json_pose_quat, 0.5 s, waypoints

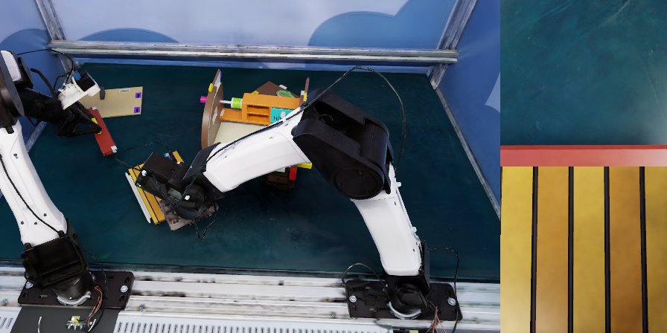R 177 125 15, 42 26 -87, 54 -84 1, 32. L 386 380 79, 39 -58 -71, -84 -54 -1, 40. Camera -296 -34 686, 67 3 -74, 4 -100 0
{"right": {"position": [0.177, 0.125, 0.015], "rotation": [0.065, -0.928, -0.274, -0.245], "gripper": 0.032}, "left": {"position": [0.386, 0.380, 0.079], "rotation": [0.175, 0.812, -0.445, 0.335], "gripper": 0.040}}

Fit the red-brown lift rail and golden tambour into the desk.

{"right": {"position": [0.177, 0.126, 0.018], "rotation": [0.069, -0.926, -0.277, -0.246], "gripper": 0.031}, "left": {"rotation": [0.176, 0.811, -0.445, 0.336], "gripper": 0.000}}
